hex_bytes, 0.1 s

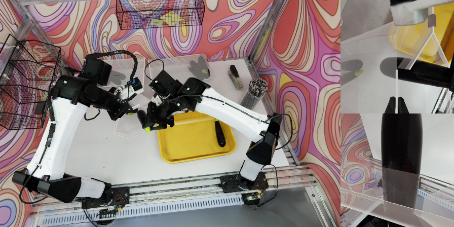R -97 602 297, -65 73 -19, 75 66 -6, 26. L -165 571 352, 42 87 25, 52 -1 -85, 1. Camera 865, -2 86 50, 100 3 0

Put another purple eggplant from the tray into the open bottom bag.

8017FD804800800800E2D800800800800800800FFF
